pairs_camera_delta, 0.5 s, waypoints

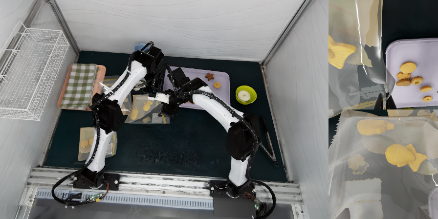R -11 -4 916, -58 35 74, 13 -85 51, 67. L -32 -81 968, 25 46 85, 17 -89 43, 4. Camera 961, 2 -47 -88

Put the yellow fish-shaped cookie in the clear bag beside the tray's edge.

R: position x=+42 y=-15 z=-36 rotation rx=+0.2 ry=+0.0 rz=-0.1 grip=+1 | L: position x=+0 y=+0 z=+0 rotation rx=-0.2 ry=+0.1 rz=+0.0 grip=-4
